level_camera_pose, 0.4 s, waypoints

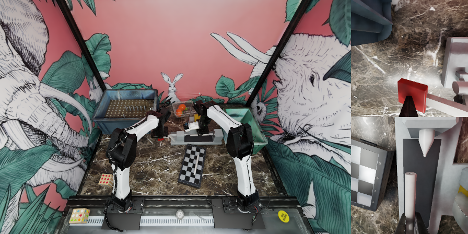R 158 786 506, -9 99 -8, -2 7 100, 11. L -98 795 491, -4 99 15, 100 4 2, 0. Camera 879, 0 77 64, 100 0 0
R540696377491599492498507600011 L475699373496599515600504502000

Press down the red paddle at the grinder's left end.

R538695380488599499498501600000 L477705374499599513600501501000
